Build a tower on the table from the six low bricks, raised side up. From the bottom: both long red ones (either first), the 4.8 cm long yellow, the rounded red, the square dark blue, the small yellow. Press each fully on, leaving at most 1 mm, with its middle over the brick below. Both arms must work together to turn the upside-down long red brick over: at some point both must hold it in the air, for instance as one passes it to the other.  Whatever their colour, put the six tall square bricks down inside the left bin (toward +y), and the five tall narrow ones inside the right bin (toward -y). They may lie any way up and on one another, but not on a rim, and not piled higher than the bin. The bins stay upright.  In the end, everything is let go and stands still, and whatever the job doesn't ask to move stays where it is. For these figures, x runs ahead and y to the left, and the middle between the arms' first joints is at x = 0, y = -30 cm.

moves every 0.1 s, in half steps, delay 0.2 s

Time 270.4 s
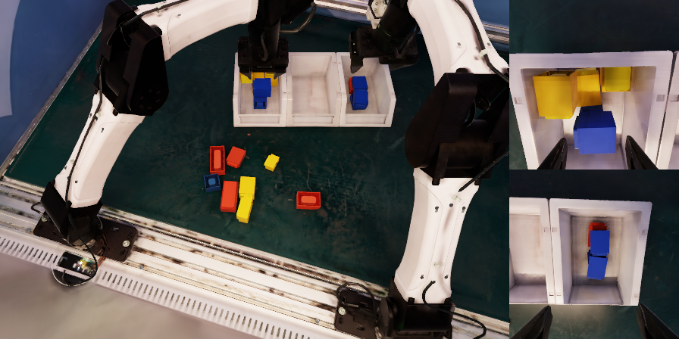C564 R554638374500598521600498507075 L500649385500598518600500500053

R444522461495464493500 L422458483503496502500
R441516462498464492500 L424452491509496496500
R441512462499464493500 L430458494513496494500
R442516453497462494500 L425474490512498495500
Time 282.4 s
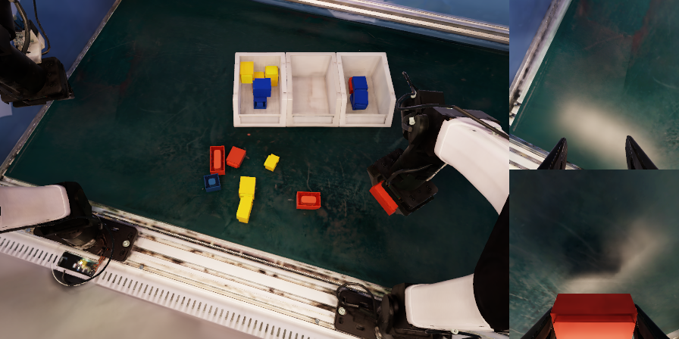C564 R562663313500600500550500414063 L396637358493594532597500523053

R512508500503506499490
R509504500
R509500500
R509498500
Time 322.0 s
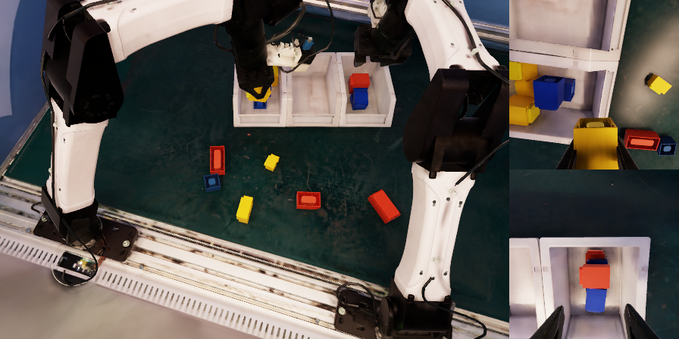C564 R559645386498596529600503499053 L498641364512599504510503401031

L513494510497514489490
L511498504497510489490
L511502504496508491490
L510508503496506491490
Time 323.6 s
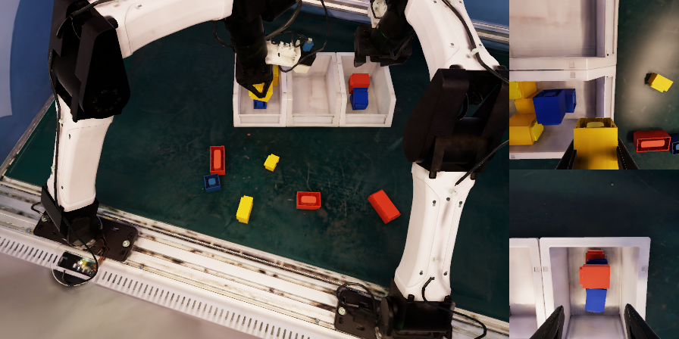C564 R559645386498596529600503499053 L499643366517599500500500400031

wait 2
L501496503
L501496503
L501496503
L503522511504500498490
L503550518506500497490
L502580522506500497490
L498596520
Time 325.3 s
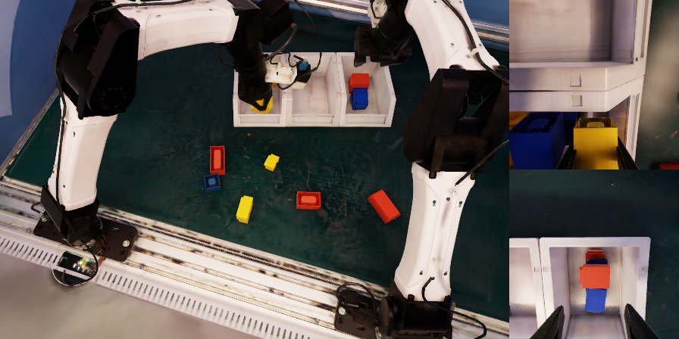C564 R559645386498596529600503499053 L500659370519598502500502400031

L490510494
L489494491497500505500
L487480490497500505500
L490444494
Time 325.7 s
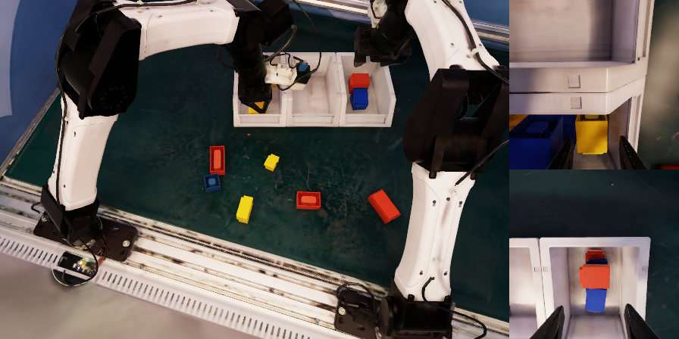C564 R559645386498596529600503499053 L500660369518598501500501400041

L495408497
L493380496500492500513
L484372488498484503513
L471412474492470507507
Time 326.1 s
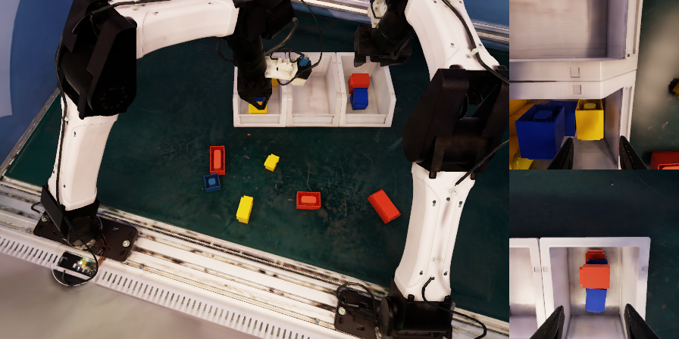C564 R559645386498596529600503499053 L501651370518598501500501400047

L463446468492458507500
L458478465491448508500
L462488467493444505500
L467488470495442504500
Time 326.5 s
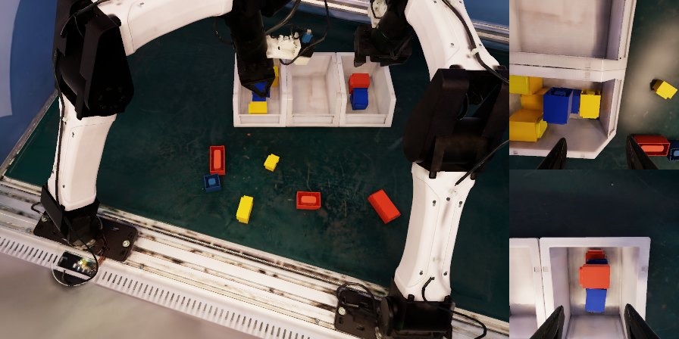C564 R559645386498596529600503499053 L498643368516599499515497401053

L470490472498442503500
L475488474499442502500
L476490473501442503500
L477490471501442503500
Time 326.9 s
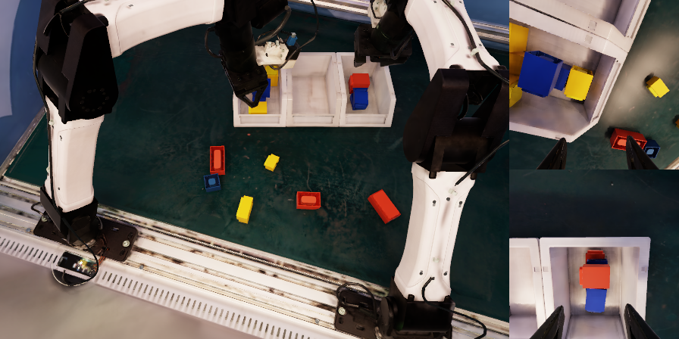C564 R559645386498596529600503499053 L492646363511599497541493409053

L477492471501442503500
L477494471501442503500
L475494472501442503500
L475496472501442503500
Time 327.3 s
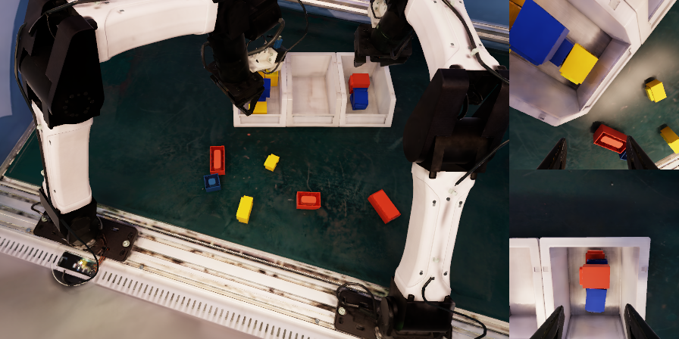C564 R559645386498596529600503499053 L488648359508600497564493423053

L476496470502442501500
L476496470503442502500
L476496470502442504500
L476498473502442504500
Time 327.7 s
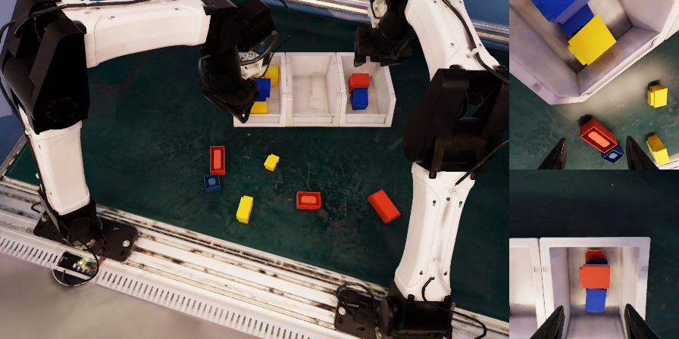C564 R559645386498596529600503499053 L484650354506600497582493443053

L474500473502442504500
L472500472503442506500
L472500472503442506500
L474498473504442505500
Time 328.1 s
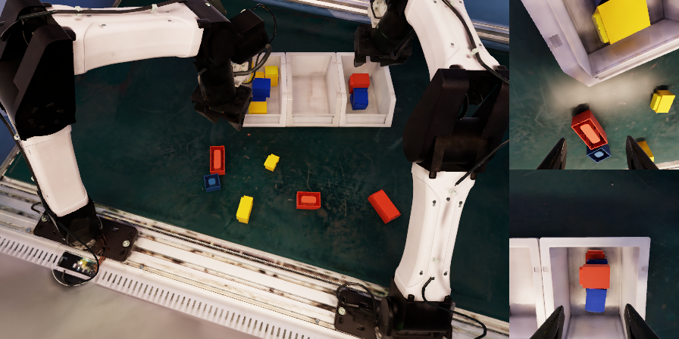C564 R559645386498596529600503499053 L480653350504600496594495467053

L474500473504446505500
L479494481505460503500
L483496486505464503500
L485496487507468504500
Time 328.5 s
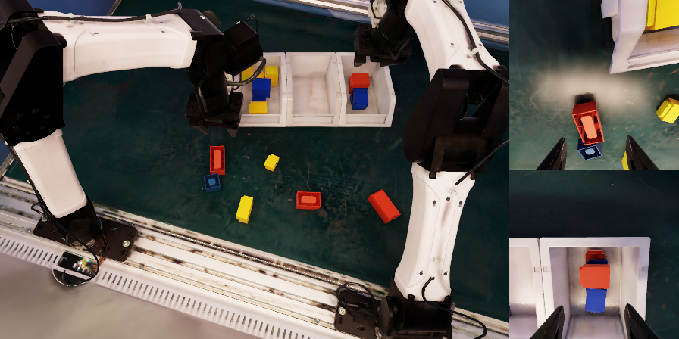C564 R559645386498596529600503499053 L477655347502600496600497490053

L485496487507476504500
L486498488505484503500
L488500493505488503500
L488504493504492505500
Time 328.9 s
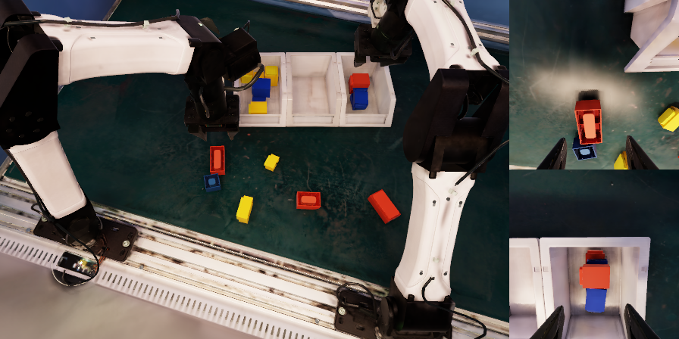C564 R559645386498596529600503499053 L476656345502600497600498502053

L488506493504494505500
L488502493504496505500
L488500493504496505500
L488496493504496505500
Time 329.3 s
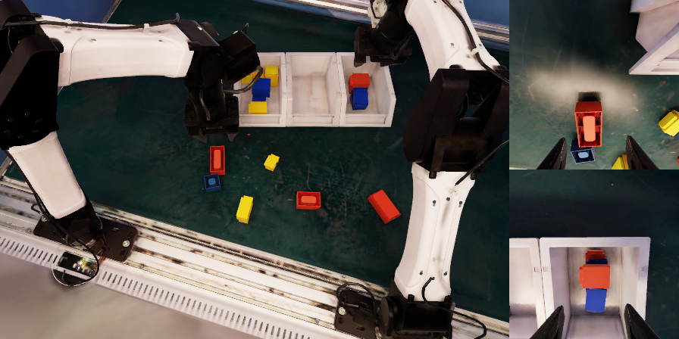C564 R559645386498596529600503499053 L476657345502600497600498505053

L488496493504498505500
L488496493504498505500
L488494493504498505500
L490492494
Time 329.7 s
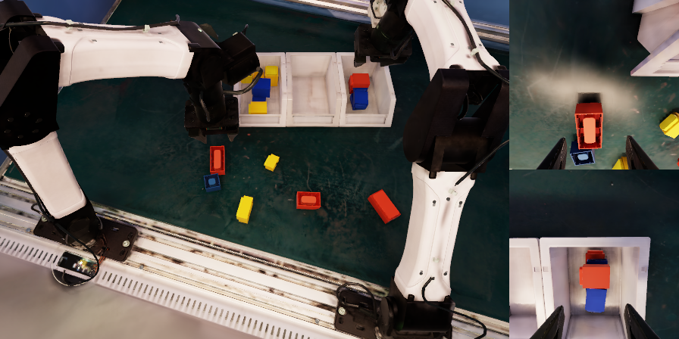C564 R559645386498596529600503499053 L475658345502600498600499505053

L493492496
L495494497
L495500497
L496502495
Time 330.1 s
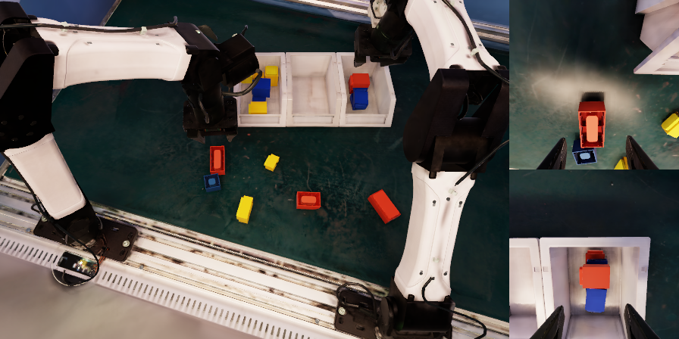C564 R559645386498596529600503499053 L475657345501600500600499506053

L498502496
hold
hold
hold
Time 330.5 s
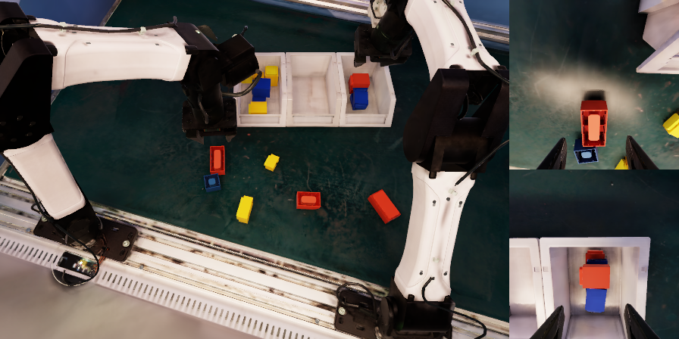C564 R559645386498596529600503499052 L474657345500600500600500506053

hold
L504522500
L507542499499502497500
L507560499
L510572503
L511564504499502497500
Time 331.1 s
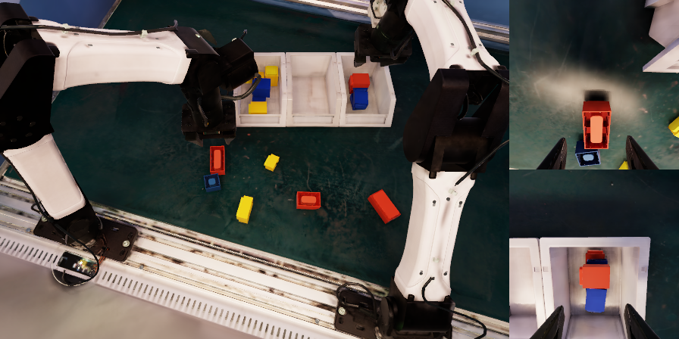C564 R559645386498596529600503499052 L473660343499600499600501506053

L511552504499502497500
L513532505
L513520505
L511516504
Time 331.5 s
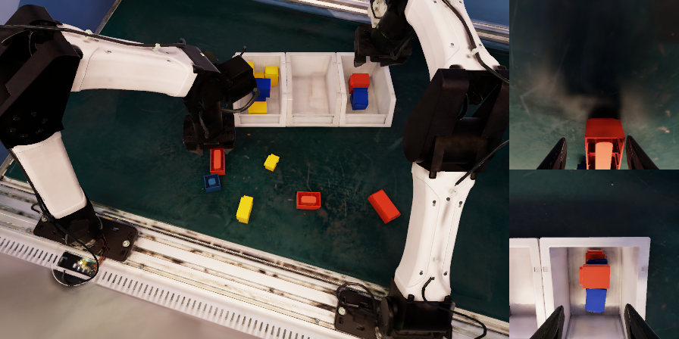C564 R559645386498596529600503499052 L473668343499600499600501506053

L510514503
L506514501
L506514501
L504512500498502499460
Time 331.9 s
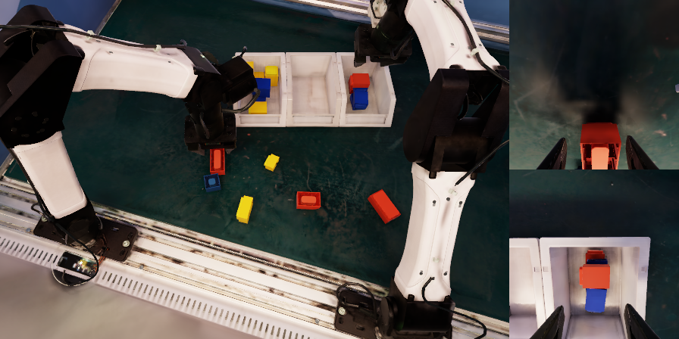C564 R559645386498596529600503499052 L473668344500600499600500506053

L504508500498502499460
L503502499498502499466
L501502498497500501470
L499488497497500501470
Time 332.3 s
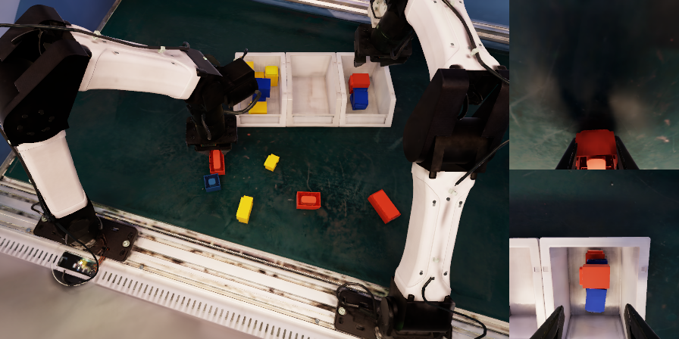C564 R559645386498596529600503499052 L474670344499600499600501505031

L498474496499500502470
L503452499497504494490
L511428501496506484490
L526418508495512468490
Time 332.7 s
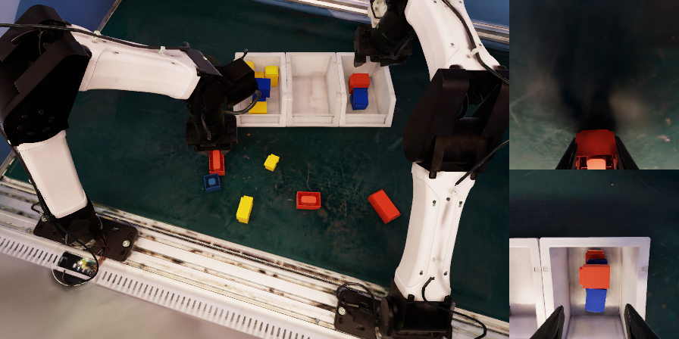C564 R559645386498596529600503499052 L473669343499600497600501505031

L533416512496514454490
R488496489501498510506 L533424512496516450490
R478492478503498520506 L533434507496520447490
R458484460506494533500 L534440501494522446490
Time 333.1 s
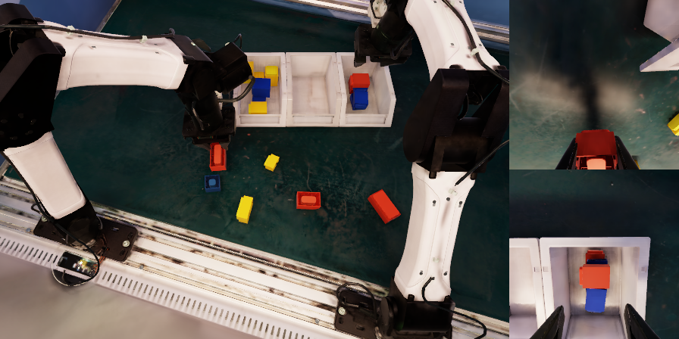C564 R559645386498596529600503499054 L477660344515599494599485500031

R442464456514494545500 L533442498494522446490
R436450454519494552500 L537438500496522442490
R433446460520494558500 L538434501500522440490
R430454458518492561500 L540430502501522438490
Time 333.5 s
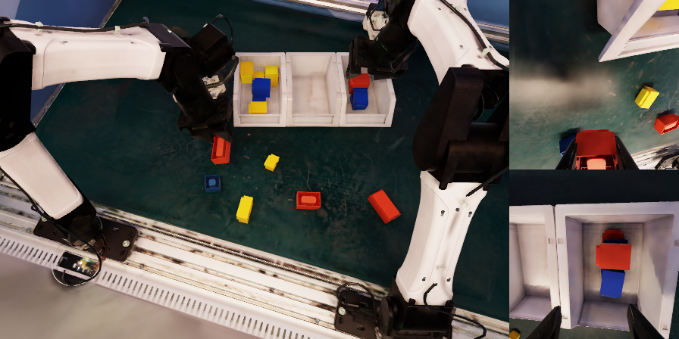C564 R552645376482594527598519501058 L480655344535593486593464494031

R427462454517490563500 L541426500503520437490
R425466450516490564500 L543424501504520436490
R425462450516490564500 L541424500505520434490
R424456452518490565500 L540420502508518433490
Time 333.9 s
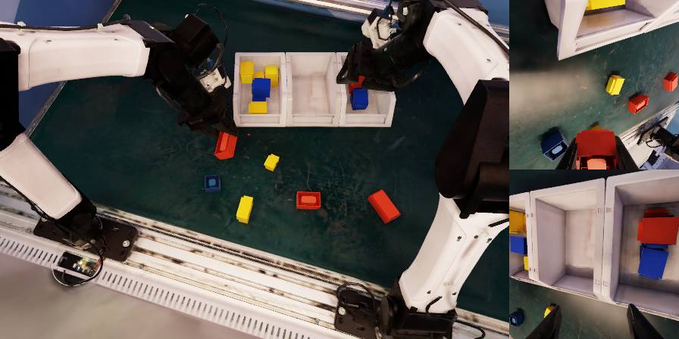C564 R543641367457585531590544504058 L483649343556581480581442489031

R424452452518490565500 L539418504508518433490
R426452448518488565500 L539414504509516432490
R426450448519488564500 L539410504512516431490
R427448447519488564500 L537410503513516429490
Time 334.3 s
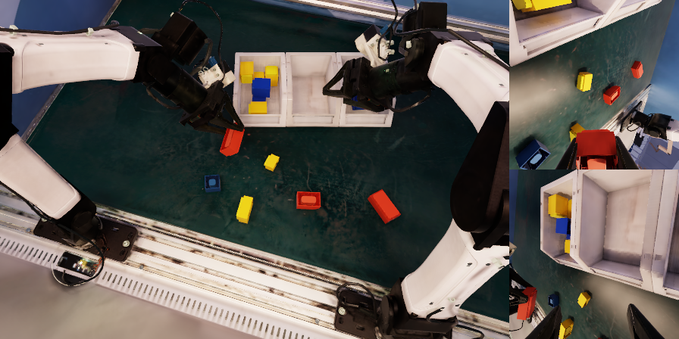C564 R533638357434568532574567508058 L488644343573564476562423486031

R428446445519488564500 L535406504513514429490
R428444445521488565500 L533404507513512429490
R427442442521488565500 L531400506513510429490
R425440441522486563500 L530398508516510431490
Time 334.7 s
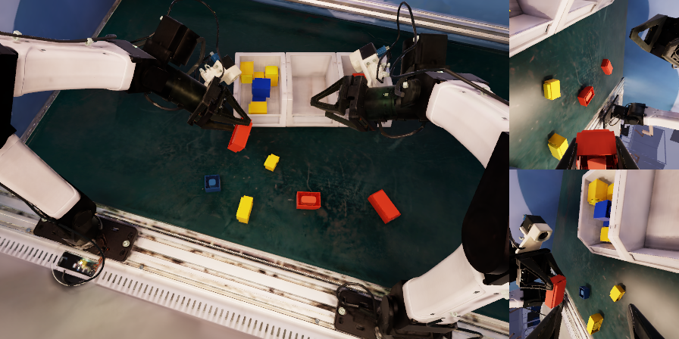C564 R525635347418546534553584511058 L492639343586543473540410484031

R429436446522484559500 L526398508517508434490
R447438463522486547500 L521410507517508445490
R458438469523488541500 L516422504516508456490
R464442470522488533500 L512428502516506463490
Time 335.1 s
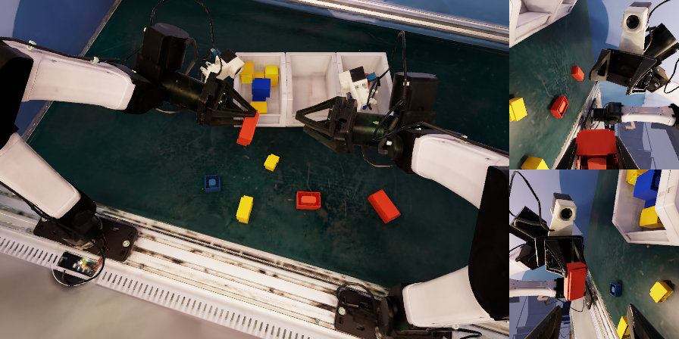C564 R515632338408522534528595514058 L495632343594520473516403483031

R466456467518490529500 L506436501516506468490
R469466469516490525500 L503448499514504471490
R477478475512492519500 L502454497513504477490
R480484482511494513500 L500460496513504482490
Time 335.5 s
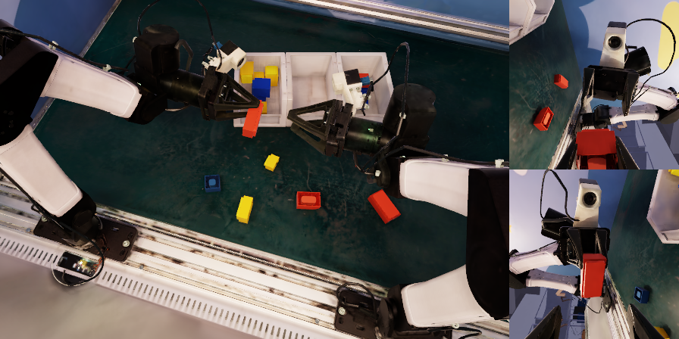C564 R510626335406507532514597520058 L497628345596509472504402481031

R479488488509494508500 L500462496513504485490
R476494489506496506500 L500468496511504485490
R476502489 L500474496510502487490
R478506494 L500474496507502488490
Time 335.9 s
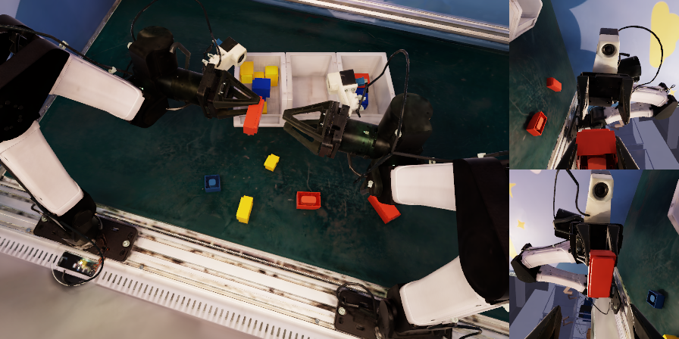C564 R507624334405501530508597523058 L497625345596505472499402480031

R486508497 L500478496508502491490
R492508498 L501484498506502494490
R497508498 L500494500
R497508498 L502498501
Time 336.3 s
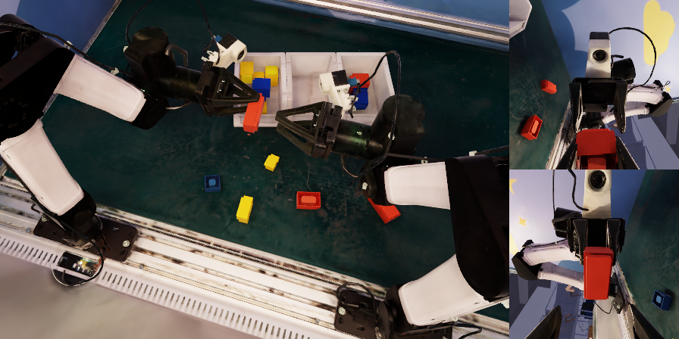C564 R505624333404500529507597523058 L497623344596501471494403477031

R497508498
R496508495
R498506496
R498504496
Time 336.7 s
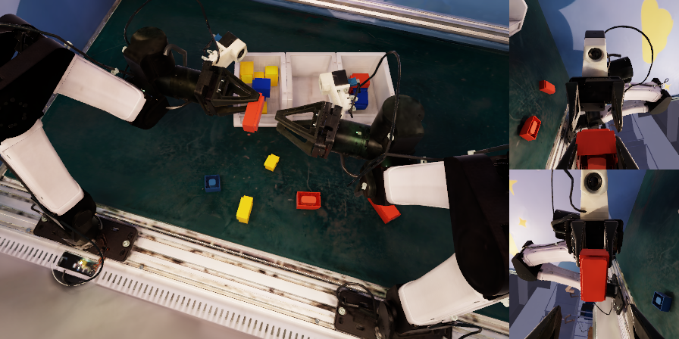C564 R505624334404500529507597524058 L497622344596501471494403477031

hold
hold
hold
hold
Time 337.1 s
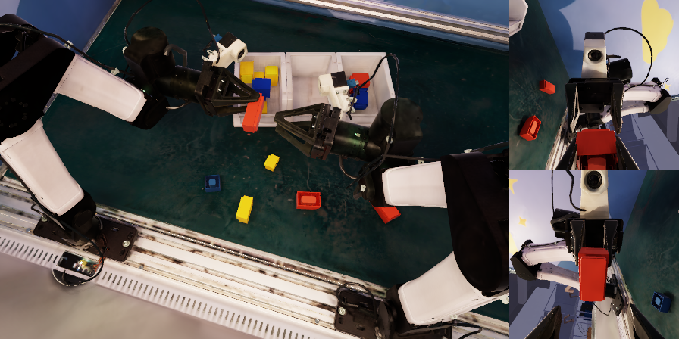C564 R504624333404499530507597524058 L497622344596501471494403477031

hold
R480500503495496501500
R464500507493492505500
R465498510493492505500
R470488517497496505500
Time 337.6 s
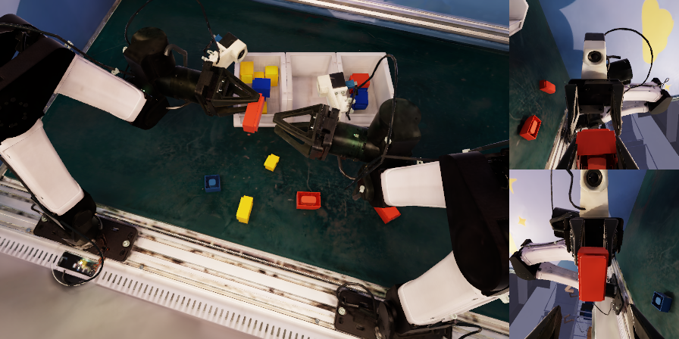C564 R501626332404500526506598521058 L497623344596501470494403477031

R475478520
R475478520
R477482519
R483486518
